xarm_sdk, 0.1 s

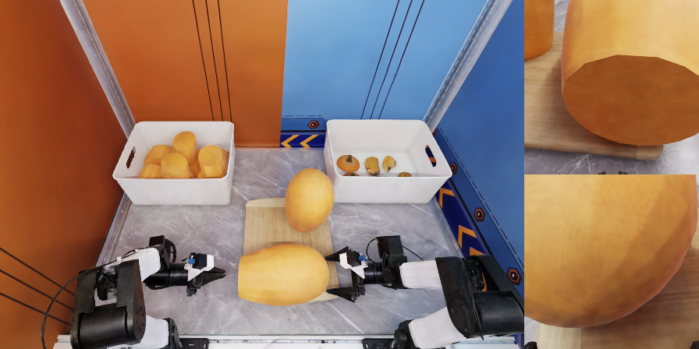R 194 -136 47, 9 95 -31, 100 -10 0, 93. L 184 179 77, 13 -94 -32, -99 -11 -8, 8. Camera -129 57 873, 65 1 -76, 0 -100 -1
right.set_servo_cartesian([194.0, -136.4, 46.8, 179.6, -72.0, 84.9])
right.set_gripper_position(850)
left.set_servo_cartesian([183.5, 179.1, 76.6, -166.0, -71.0, -96.7])
left.set_gripper_position(77)

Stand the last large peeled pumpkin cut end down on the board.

right.set_servo_cartesian([187.6, -127.5, 47.0, 182.9, -74.0, 83.2])
left.set_servo_cartesian([180.7, 172.7, 86.9, -174.2, -74.9, -89.3])
left.set_gripper_position(74)
